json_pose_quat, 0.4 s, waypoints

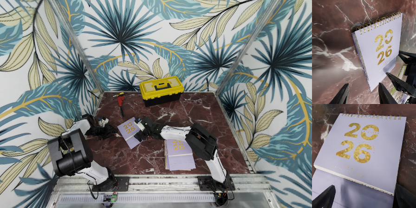R 310 168 23, 28 64 -72, 80 -57 -20, 92. L 285 337 61, 24 -57 -79, 31 -73 62, 47. Camera -35 58 797, 62 -2 -78, -1 -100 1
{"right": {"position": [0.310, 0.168, 0.023], "rotation": [0.248, -0.839, -0.392, -0.283], "gripper": 0.092}, "left": {"position": [0.285, 0.337, 0.061], "rotation": [0.319, 0.927, 0.187, 0.065], "gripper": 0.047}}

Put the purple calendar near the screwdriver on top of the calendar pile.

{"right": {"position": [0.271, 0.205, 0.021], "rotation": [0.197, -0.889, -0.253, -0.327], "gripper": 0.093}, "left": {"rotation": [0.319, 0.927, 0.186, 0.064]}}
